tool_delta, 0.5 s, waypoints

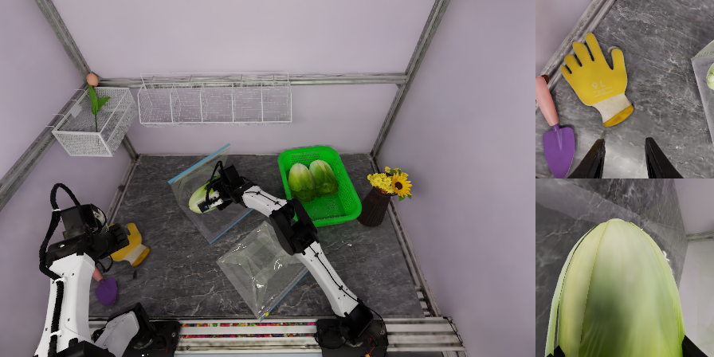R -240 852 611, -74 60 31, -40 -75 52, 68. L -464 721 353, -17 84 51, 85 -13 50, 36. Camera 894, -1 77 63, 100 1 0

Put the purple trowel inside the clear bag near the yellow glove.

R511525474503500501459 L473437505530507479505
